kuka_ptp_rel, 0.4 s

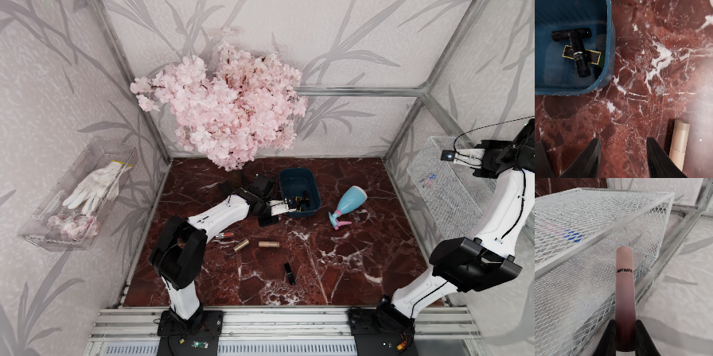R joints -39 102 127 -64 -11 -111, 375 -570 395, 72 -33 -61, 63 -6 77, 17. L joints -33 103 74 -33 14 47, 336 28 110, 24 -45 -86, -97 -14 -20, 41. Camera -107 69 889, 63 -1 -78, -1 -100 1

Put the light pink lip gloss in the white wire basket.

R: PTP_REL {A1 2.18, A2 11.04, A3 12.63, A4 -13.86, A5 6.47, A6 -2.05}
R: GRIP(0.0)
L: PTP_REL {A1 4.68, A2 -1.11, A3 -13.79, A4 4.69, A5 6.17, A6 8.14}
L: GRIP(41.1)
